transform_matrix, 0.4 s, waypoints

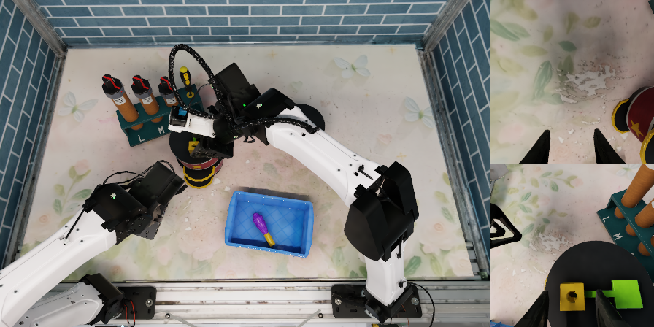R 328 102 167, -1 70 -71, 100 0 -2, 45. L 199 208 89, 29 13 -95, 92 -33 23, 45. Camera 10 -12 845, 37 1 -93, 0 -100 -1
right matrix: 0.015 1.000 -0.015 0.328 0.711 0.000 0.703 0.102 0.703 -0.021 -0.711 0.167; gripper: 0.045
left matrix: 0.284 0.915 0.286 0.199 0.935 -0.331 0.129 0.208 0.213 0.231 -0.950 0.089; gripper: 0.045

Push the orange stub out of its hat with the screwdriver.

right matrix: 0.012 0.999 0.030 0.330 0.691 -0.030 0.722 0.065 0.723 0.012 -0.691 0.219
left matrix: 0.320 0.897 0.304 0.210 0.919 -0.372 0.131 0.210 0.231 0.238 -0.944 0.096
